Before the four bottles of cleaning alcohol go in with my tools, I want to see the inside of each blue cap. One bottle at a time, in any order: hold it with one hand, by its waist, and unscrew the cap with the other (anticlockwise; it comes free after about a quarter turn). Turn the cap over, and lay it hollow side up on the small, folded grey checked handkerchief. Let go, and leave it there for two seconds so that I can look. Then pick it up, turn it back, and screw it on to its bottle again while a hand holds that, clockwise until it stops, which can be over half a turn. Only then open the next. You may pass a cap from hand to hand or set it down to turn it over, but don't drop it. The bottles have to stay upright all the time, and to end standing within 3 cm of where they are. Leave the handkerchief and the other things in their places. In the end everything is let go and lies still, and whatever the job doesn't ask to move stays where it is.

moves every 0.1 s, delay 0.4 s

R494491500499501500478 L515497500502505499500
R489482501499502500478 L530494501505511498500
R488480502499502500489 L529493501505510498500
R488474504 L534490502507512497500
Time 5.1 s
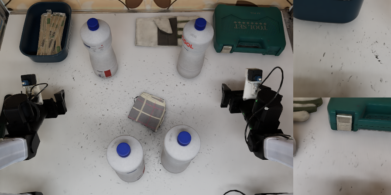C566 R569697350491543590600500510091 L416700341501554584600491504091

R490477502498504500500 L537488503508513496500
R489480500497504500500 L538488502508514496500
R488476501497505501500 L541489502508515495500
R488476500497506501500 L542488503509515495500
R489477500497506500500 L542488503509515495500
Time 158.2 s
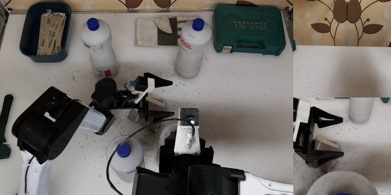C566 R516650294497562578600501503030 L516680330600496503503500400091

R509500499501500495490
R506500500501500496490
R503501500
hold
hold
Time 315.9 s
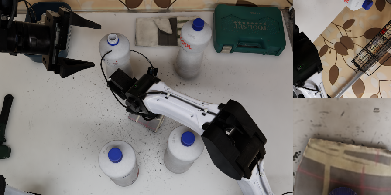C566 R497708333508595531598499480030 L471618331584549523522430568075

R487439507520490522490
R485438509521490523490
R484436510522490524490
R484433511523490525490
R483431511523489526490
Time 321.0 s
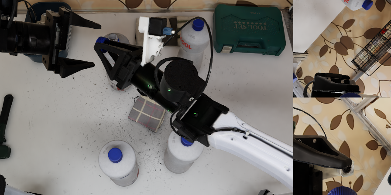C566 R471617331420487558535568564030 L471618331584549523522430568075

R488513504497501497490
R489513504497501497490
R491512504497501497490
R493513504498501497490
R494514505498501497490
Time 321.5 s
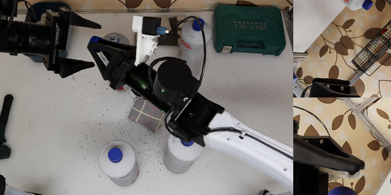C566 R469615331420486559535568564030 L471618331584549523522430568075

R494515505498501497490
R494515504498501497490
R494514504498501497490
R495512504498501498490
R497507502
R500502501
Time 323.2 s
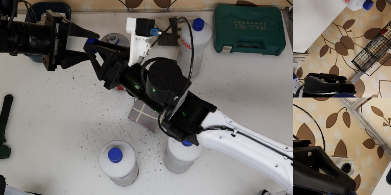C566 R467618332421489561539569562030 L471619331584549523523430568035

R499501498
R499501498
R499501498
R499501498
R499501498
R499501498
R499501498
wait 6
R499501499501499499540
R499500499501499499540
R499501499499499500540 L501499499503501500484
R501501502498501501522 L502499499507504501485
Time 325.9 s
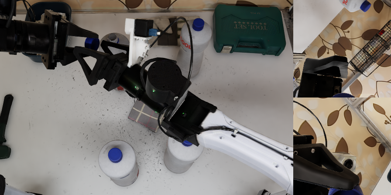C566 R466619331420490559538568562090 L470618332584549524521430568030

R537510505506500496500 L501509503507498519490
R539511508508499495500 L500512506509497524490
R535513510511497494500 L499522511508496528490
R533513511513496494500 L498530514506494530490
R530515513516495493500 L496533516506493531490
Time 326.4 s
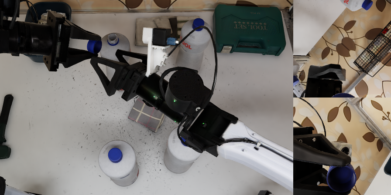C566 R476620327419492558538568562090 L472618330582551525526428564030

R528516513517494493500 L495532516508493531490
R526516514519493493500 L494529517509493531490
R523518515519493493500 L494528518510493531490
R514512511516494495500 L492522518507493524490
R512518512516495494500 L491522518507493524490
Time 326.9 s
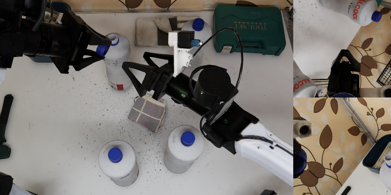C566 R491634333417498555544560568090 L476621330563570533550431552030

R513520514517495493500 L492522518508493526490
R511516513515496494500 L492519516507493522490
R513521516515497493500 L494520516508494523490
R511523515517497493500 L492521518509493525490
R509518513515498495500 L491519517507494522490
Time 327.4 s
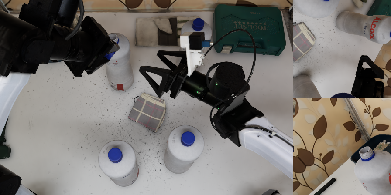C566 R498643337412498548542546578090 L478627333542581542567441546030

R508525514515499494500 L494522518508494524490
R506525514517499494500 L493522520510494526490
R503532516519499493500 L493522522512493530490
R501537517519500492500 L495524523513494531490
R496535515519501493500 L493523526514493532490
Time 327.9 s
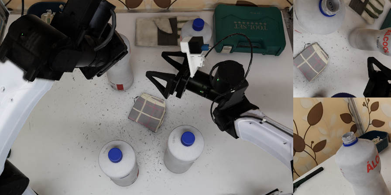C566 R501654342410500544541535584090 L480631334524583549578453541030

R494529514520502495500 L490519527514493531490
R497516511517503497500 L489512523512493525490
R494511510515503498500 L488510522512494523490
R491505509515503499500 L487509521511494522490
R490509511513504499500 L488509520511495522490
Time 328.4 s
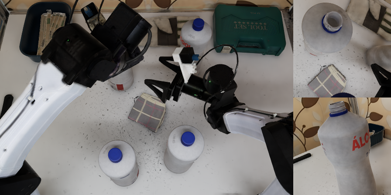C566 R499671346409502542541519589090 L482638339499580560589473537030

R493507512511504499500 L491509518509495519490
R495502513510505500500 L491509516508495517490
R495497513510504501500 L491507516507496516490
R494498513509504501500 L490507515506496515490
R495501513507504501500 L491507515506496514490
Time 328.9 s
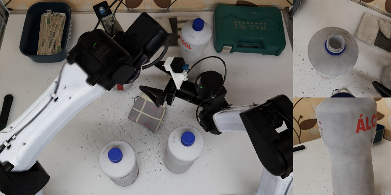C566 R495679346409501541541509591090 L481639343483572568592487536030

R496502512507504501500 L492508514506496514490
R496502512507504501500 L492509514505496514490
R496501511507504501500 L492509513505496513490
R498499511506504501500 L493508511504496512490
R500497510505504501500 L493508508503496510490
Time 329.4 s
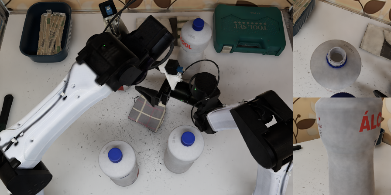C566 R492679348409499541541505591090 L480639346478566571593492536030

R502497510505504500500 L494506507503496509490
R502498509504503500500 L494506506502496508490
R502498508504503500500 L494507506502496508490
R502498508504503500500 L495507505501496507490
R502499507503503500500 L495503503501497505490
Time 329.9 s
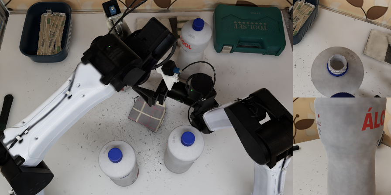C566 R490680349409498542542503591090 L480640348474562574593496536030

R502501505 L495500500501498503490
R502501504 L496496499
R502500502 L498496499
R502499501 L499497499
R502499501 L500497499
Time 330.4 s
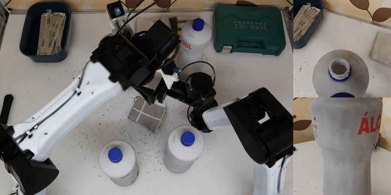C566 R490680350410497543543500590090 L479643350468560573592503539030

L500497499
L500497499
L500497499
L500497500
L500497500
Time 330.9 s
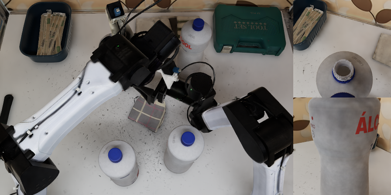C566 R490680351410496544544500590090 L478643349466559573592504540030

L501497499
L500497500
L500497500
R487500508501499502500 L500497500
R475500516502499504500 L501497499
R471501521502500504500 L501498499
R468504517500500504500 L500498500
R470503513499500504500
R473503513499501504500
R480505510498501503500
R483507508497501502500
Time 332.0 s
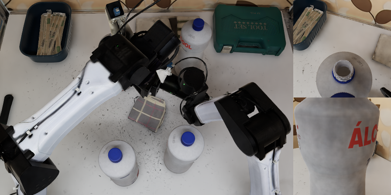C566 R484679356410492544544497590090 L478642349466559573592504540030

R486507507497501502500
R486507506497501502500
R487508504496500501500
R488508504496500501500
R488507504497500501500
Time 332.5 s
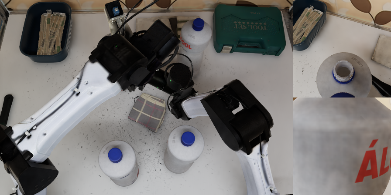C566 R475678361411486543544496590090 L478642349466559574592503540030

R488508504497500501500
R489509504496501501500
R492509503496501500500
R495509502496501500500
R496509501496500500500
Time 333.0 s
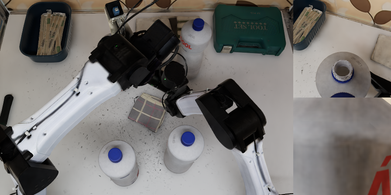C566 R471677362411484543544496590090 L478642349467559574592503539030

R496509501496500500500
R496509501496500500500
R497509500496500500500
R497508500496500499500
R498506500
R498503499
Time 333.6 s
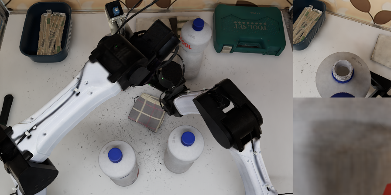C566 R470678363411483543544497590090 L478642349467559574592503539030

hold
hold
hold
hold
hold
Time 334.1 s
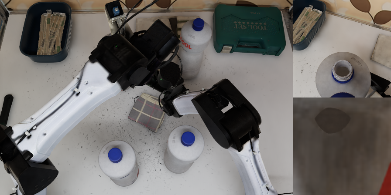C566 R469680363411486544544500590090 L478642349467559574592503539030

R500499500501500500470
R500499500501500500470
R502500502501501500483
R502500502501501500484
R502499502501501500484
R502499502501501500484
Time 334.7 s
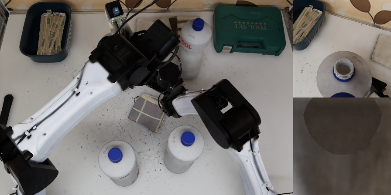C566 R468680363411485543544500590077 L478642349467559574592503539030

R502499502
R502499502
R502499501
hold
L496501511
L492502522
L490505528
L490507530499500500490
L498509522
L503513517498502500490
L505516516498503500490
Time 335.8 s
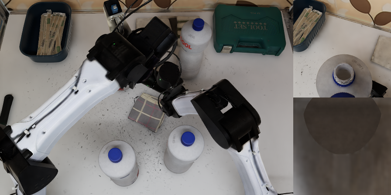C566 R468680363411486543544500590076 L475641353466559573591502540030

L504519514497502500490
L503522511495501500490
L504521508496501500490
L505522507497501501490
L504520507497501501490
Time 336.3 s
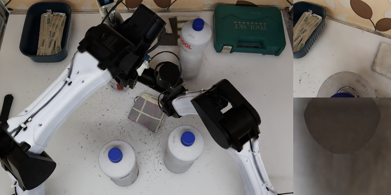C566 R468680363411486543544500590076 L473643358468560573592501540030

L503517507
L503514508
L502516507
L501515507
L501513505
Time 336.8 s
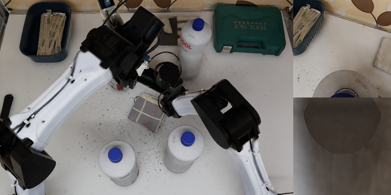C566 R468680362411485543544499590076 L473647359469562572592501539030

L502511503
L502509502
L502508502
L502508502
L502508502
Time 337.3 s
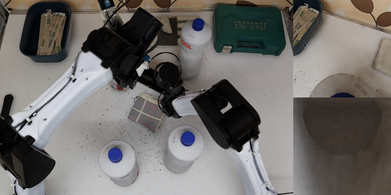C566 R468680362411485543544499590076 L473649360469561572592500540030

L502508502
L502507502
L501506501
L501503501
L501502500
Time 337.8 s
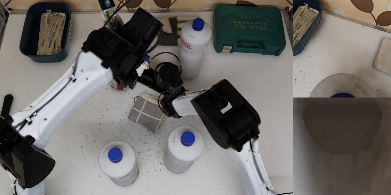C566 R468680362411485543544499590076 L473649360469562572592501539030

hold
hold
hold
L501502500
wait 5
L501505500
L501508500
R499499499500498500490 L500508501499508500490
R499498499500497500490 L499508501498516501490
R498497498501496500490 L499508500497520500490
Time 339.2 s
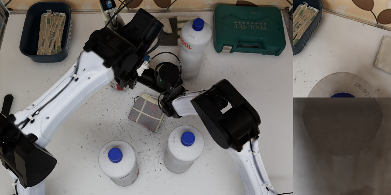C566 R468680362411485544544500590076 L473650361468562572592502539030

R498496498500495500490 L501507501496522500490
R499495499500495500490 L501507502496522501490
R499494499500494500490 L501507501496522502490
R499492498500494500490 L501506500496524503490
R499491497501493500490 L501504499497526503490
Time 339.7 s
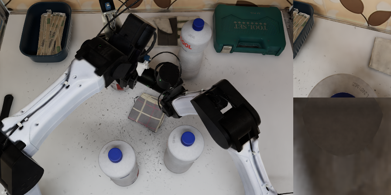C566 R468680363411485544544500590076 L473651361479560578597500526030

R499489497501493500490 L501502498497528503490
R499487496501493500490 L502500497497529503490
R499485495502492501490 L503497496498530503490
R499483494502492501490 L503494495499530502490
R499482493502491501490 L503492494499530502490
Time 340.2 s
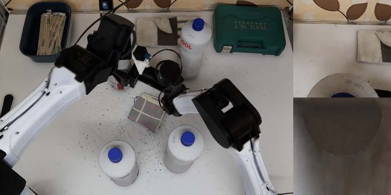C566 R469680363410486541542501591076 L474651362499561579600500501030

R499481493502491501490 L503491493500530502490
R499481492503490501490 L502489493501530501490
R500480491503489502490 L502489492501532502490
R500481489503488502490 L503488490502534502490
R501481489504487502490 L504488490502535502490
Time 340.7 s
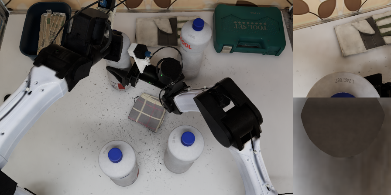C566 R469680363409487539539502592076 L474652363526563573594500466030

R501481488504487502490 L504488490503535502490
R501482488504486502490 L505488489503536502490
R501482486504485503490 L505488488504537502490
R501483486504484503490 L505488487505538501490
R501483484505484503490 L505488485505538501490
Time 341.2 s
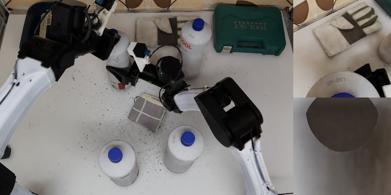C566 R468680364408488537537502593076 L474651364548564560580497440030

R500484484505483503490 L504489484506538500490
R500484484505483503490 L503489484506538500490
R499484483505483503490 L502489484506538499490
R498485484505484503490 L501489484506531499490
R497485483506484503490 L500489483506524499490
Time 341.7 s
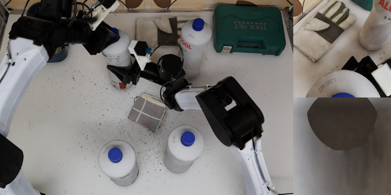C566 R469680364407489535535503594076 L475651364565565539555496416030

R496487483506485503490 L499490483506518499490
R496488484505487503490 L499491485505514499490
R496491485504488503490 L499493487504512499490
R496494486504489503490 L499495489504512499490
R495496486503489503490 L499497489504512499490
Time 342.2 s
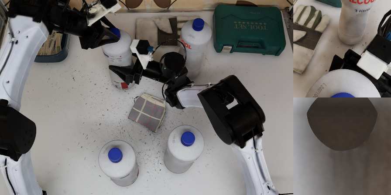C566 R470680363405489529529503596076 L476651364574564520529496404030

R495499486503489503490 L498499489504512499490
R495501486503489502490 L499500489504512499490
R495502487502489502490 L499501490504512499490
R495502487502490501490 L499501491503510499490
R495502487501490501490 L499501491503509499490
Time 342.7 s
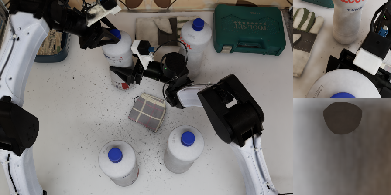C566 R470680363405487528528502596076 L476651363575564516523497403030

R495502488501491500490 L498501492502508500490
R494502488501491500490 L498501492502507500490
R494502489500491500490 L498501493502506500490
R495502489500492500490 L498501493501505500490
R497502492500494500490 L498501495501503500490
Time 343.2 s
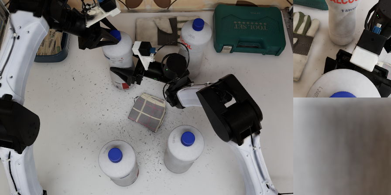C566 R470680363405485526526501597076 L476652362577563513518499402030

R497502493499496500490 L498501496
R497502494498497500490 L498501498
R497502494498497500490 L499501498
R497502494498497500490 L499501498
R497502494498497500490 L499501499
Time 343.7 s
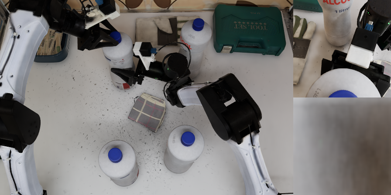C566 R470680362404484521521498598076 L476652361578562510512501401030

R497502495498497499490 L499501499
R497502495498497499490
R497502495498498499490
R497502495498498499490
R497502495498498499490
